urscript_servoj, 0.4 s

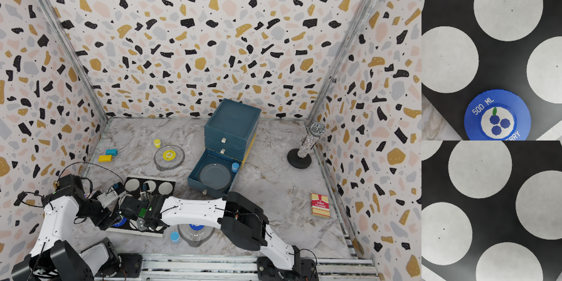R joints 78 126 102 -44 15 51, 153 187 68, 33 30 -89, 42 -90 -14, 0. L joints 30 58 35 -59 20 73, 167 335 71, 28 -25 -93, -69 -72 -1, 86. Camera -139 -43 866, 64 1 -77, 2 -100 0
servoj([1.3563, 2.2006, 1.7800, -0.7607, 0.2576, 0.8941]) # right
rq_move(255) # right
servoj([0.5228, 1.0197, 0.6069, -1.0329, 0.3404, 1.2775]) # left
rq_move(24) # left

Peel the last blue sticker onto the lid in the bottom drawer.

servoj([1.3563, 2.2324, 1.7001, -0.6808, 0.2435, 0.9005]) # right
servoj([0.5449, 1.0502, 0.4720, -0.8858, 0.3441, 1.3061]) # left
rq_move(23) # left
